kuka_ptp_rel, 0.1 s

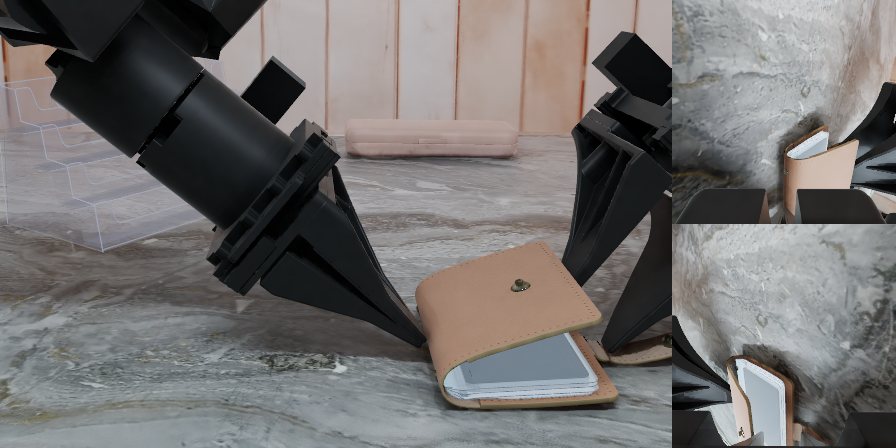R joints 4 96 47 -39 -41 5, 206 -176 25, -3 66 -75, -1 -75 -66, 32. L joints -46 113 55 10 31 -61, 200 -84 18, 1 -77 -64, 3 -64 77, 0. Camera -190 -52 187, 96 0 -29, 0 -100 0

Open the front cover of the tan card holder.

R: PTP_REL {A1 0.62, A2 -0.57, A3 0.35, A4 -0.35, A5 0.00, A6 1.01}
R: GRIP(35.0)
L: PTP_REL {A1 -0.13, A2 -0.05, A3 -0.01, A4 0.02, A5 -0.09, A6 -0.11}
